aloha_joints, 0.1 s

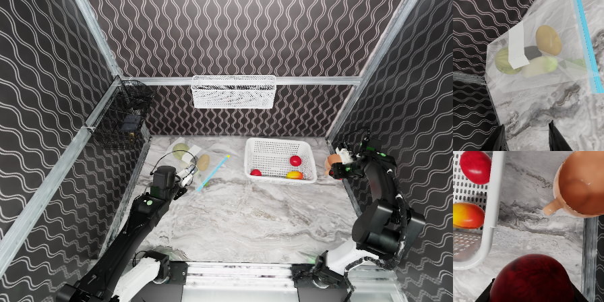R joints -24 95 83 -55 -11 -24, 370 -433 174, 42 3 -91, 4 -100 -1, 55. L joints -15 55 45 -27 -12 42, 311 255 219, 81 0 -59, -46 -63 -63, 40. Camera -97 38 884, 64 2 -77, 2 -100 -1
[-0.263, 0.964, 0.794, -0.470, -0.206, 0.725, 0.42, -0.416, 1.660, 1.451, -0.959, -0.195, -0.419, 0.59]

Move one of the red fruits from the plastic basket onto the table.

[-0.263, 0.964, 0.794, -0.470, -0.206, 0.725, 0.43, -0.507, 1.654, 1.187, -0.683, -0.284, -0.569, 0.53]
